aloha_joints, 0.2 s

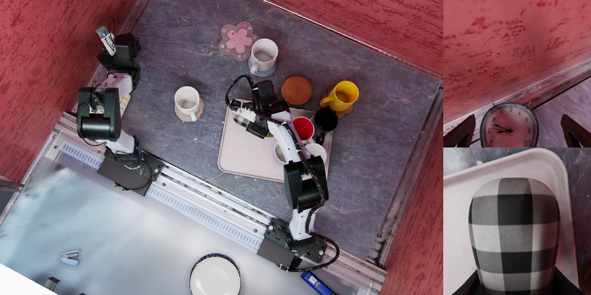R joints 41 116 84 -49 -6 -50, 299 -21 53, 5 18 -98, 100 2 6, 65. L joints 24 90 35 19 -29 -27, 319 538 97, 44 73 -52, 88 -46 10, 95. Camera -53 -59 1299, 17 9 -98, 44 -90 0
[0.425, 1.579, 0.610, 0.333, -0.512, -0.470, 1.00, 0.716, 2.019, 1.459, -0.847, -0.108, -0.871, 0.68]

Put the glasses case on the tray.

[0.428, 1.588, 0.607, 0.340, -0.512, -0.465, 1.00, 0.716, 2.019, 1.457, -0.846, -0.108, -0.871, 0.64]
